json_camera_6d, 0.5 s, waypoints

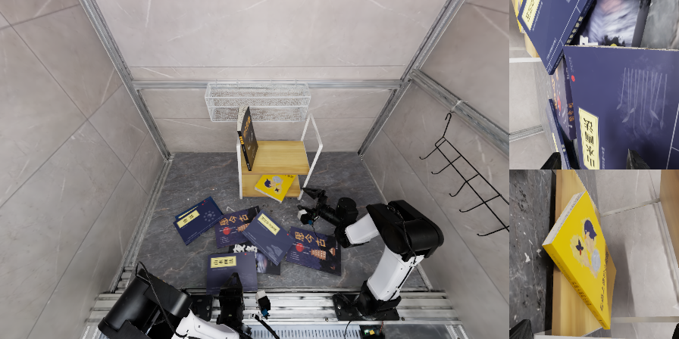R 209 127 810, -71 -41 57, 9 -86 -50, 94. L -64 382 635, 6 -33 94, 6 94 33, 47. Camera 801, 0 -65 -76
{"right": {"position": [0.209, 0.127, 0.810], "rotation": [-0.700, 0.302, -0.647, 0.094, -0.859, -0.503], "gripper": 0.094}, "left": {"position": [-0.064, 0.382, 0.635], "rotation": [0.996, -0.035, -0.078, 0.059, 0.943, 0.327], "gripper": 0.047}}

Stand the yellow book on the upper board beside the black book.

{"right": {"position": [0.184, 0.130, 0.819], "rotation": [-0.607, 0.483, -0.631, -0.075, -0.825, -0.560], "gripper": 0.094}, "left": {"position": [-0.072, 0.421, 0.624], "rotation": [0.999, 0.033, -0.025, -0.026, 0.970, 0.240], "gripper": 0.046}}
